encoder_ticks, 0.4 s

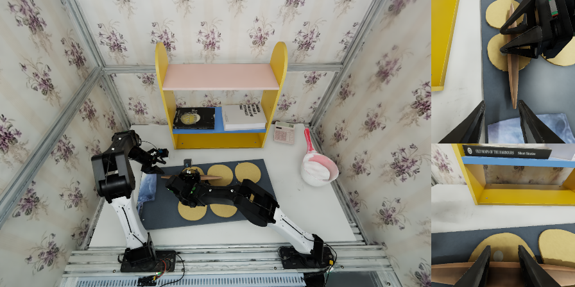R joints 64 145 106 -8 57 40, 371 159 59, 92 -1 -38, 0 -100 2, 42. L joints 14 122 94 -72 37 109, 381 295 83, 3 -62 -79, -100 2 -4, 51. Camera -149 57 874, 65 -2 -76, -2 -100 1
2771,3692,3255,1952,2694,2500,42,2206,3435,3116,1234,2471,3287,51

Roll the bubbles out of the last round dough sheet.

2728,3764,3293,1940,2630,2443,42,2180,3511,3225,1200,2423,3268,52
